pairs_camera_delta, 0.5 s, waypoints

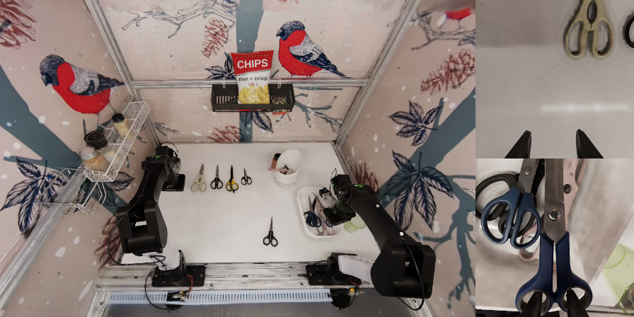R 404 264 812, 11 63 77, 95 -29 10, 20. L -271 138 869, 1 49 87, 100 0 -1, 38. Camera 883, 0 -65 -76

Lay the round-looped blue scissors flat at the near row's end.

R: position x=-191 y=+19 z=-18 rotation rx=+2.3 ry=+1.8 rz=+5.2 grip=-20 | L: position x=+0 y=+0 z=+0 grip=+1
